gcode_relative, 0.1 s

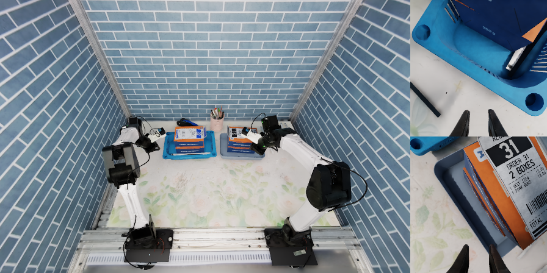R 403 -197 157, 42 26 -87, 79 -58 20, 23. L 461 339 79, 31 -37 -88, -82 -56 -5, 20. Camera -131 69 876, 64 -1 -76, -1 -100 1

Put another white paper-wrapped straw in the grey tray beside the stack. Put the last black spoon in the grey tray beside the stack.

T1 G91 G1 X2.7 Y-13.1 Z-1.4 A0.8 B0.0 C-2.6 S28.8
T2 G91 G1 X4.0 Y3.8 Z-0.9 A-0.5 B-0.5 C2.6 S24.9
